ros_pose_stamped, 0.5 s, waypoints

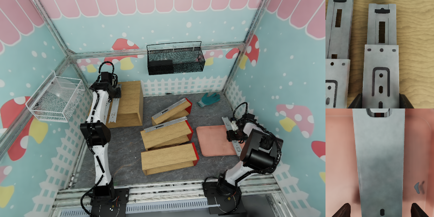R 286 -476 29, 25 -10 -96, -3 -99 10, 69. L 584 307 201, 58 2 -81, 2 -100 -1, 41. Camera -104 2 863, 63 -2 -77, -6 -100 -3
right_pose: {position: {x: 0.2865, y: -0.4757, z: 0.0286}, orientation: {x: 0.990, y: -0.009, z: 0.129, w: 0.049}}
right_gripper: {position: 0.0689}
left_pose: {position: {x: 0.5841, y: 0.3071, z: 0.2007}, orientation: {x: -0.953, y: -0.008, z: -0.304, w: 0.007}}
left_gripper: {position: 0.0407}

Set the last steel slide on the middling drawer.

right_pose: {position: {x: 0.2890, y: -0.4770, z: 0.0265}, orientation: {x: 0.990, y: -0.007, z: 0.129, w: 0.053}}
right_gripper: {position: 0.0694}
left_pose: {position: {x: 0.5893, y: 0.3081, z: 0.1910}, orientation: {x: -0.954, y: -0.013, z: -0.301, w: 0.006}}
left_gripper: {position: 0.0000}
